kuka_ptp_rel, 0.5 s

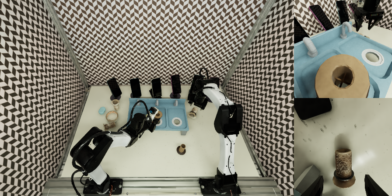R joints 6 129 116 -71 5 39, 462 -264 83, 10 -8 -99, -55 -84 1, 61. L joints -37 95 37 39 9 4, 346 13 130, 65 -69 -32, -73 -68 0, 27. Camera -117 67 892, 63 1 -78, 0 -100 -1

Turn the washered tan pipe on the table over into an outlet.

R: PTP_REL {A1 -0.03, A2 0.14, A3 0.11, A4 0.01, A5 -0.02, A6 -0.03}
R: GRIP(62.3)
L: PTP_REL {A1 0.29, A2 1.17, A3 0.12, A4 -0.32, A5 0.55, A6 0.42}
L: GRIP(9.7)
